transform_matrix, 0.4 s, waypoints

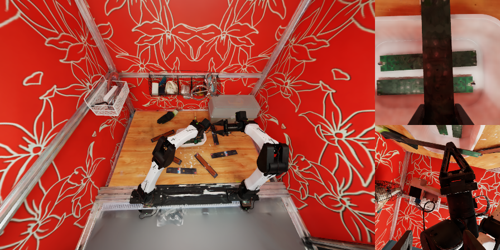R 375 -147 219, 18 94 -30, -97 11 -24, 54. L 388 -17 93, 42 5 -91, 9 -100 -1, 30. Camera -106 68 851, 63 -3 -78, -3 -100 2
right matrix: 0.189 -0.966 0.179 0.375 -0.337 0.108 0.935 -0.147 -0.922 -0.237 -0.305 0.219; gripper: 0.054
left matrix: 0.905 0.092 0.416 0.388 0.079 -0.996 0.049 -0.017 0.419 -0.012 -0.908 0.093; gripper: 0.030

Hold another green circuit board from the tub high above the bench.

right matrix: 0.657 -0.703 0.272 0.326 -0.339 0.046 0.940 -0.106 -0.673 -0.709 -0.208 0.239
left matrix: 0.894 -0.066 0.444 0.349 -0.057 -0.998 -0.034 0.034 0.445 0.005 -0.896 0.223; gripper: 0.019
